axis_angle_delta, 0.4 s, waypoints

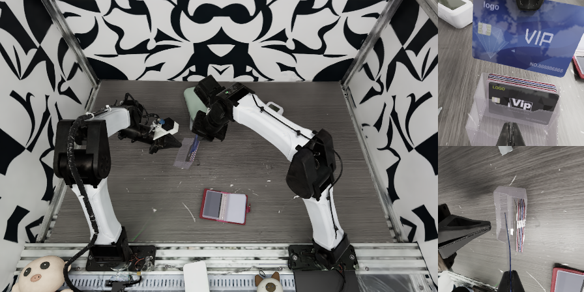R 347 70 155, 8 42 -91, -20 -88 -42, 0. L 363 156 81, -3 -86 -51, -100 3 1, 0. Camera -93 18 839, 51 -1 -86, 0 -100 1

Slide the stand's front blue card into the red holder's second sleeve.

right position: -1.5 -0.8 -0.1; rotation: 0.92 -0.03 0.39 7.5; gripper: 0.0
left position: -0.9 -0.5 2.3; rotation: -0.36 0.91 0.20 0.3; gripper: 4.2
